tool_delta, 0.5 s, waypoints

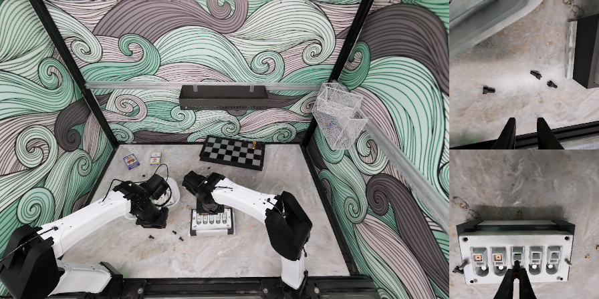R -46 742 379, -1 97 24, 100 0 4, 7. L -236 749 317, 13 99 3, 99 -12 -9, 23. Camera 854, 1 72 69, 100 -1 0

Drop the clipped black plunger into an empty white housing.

R500500500500500500493 L494489507514494490501
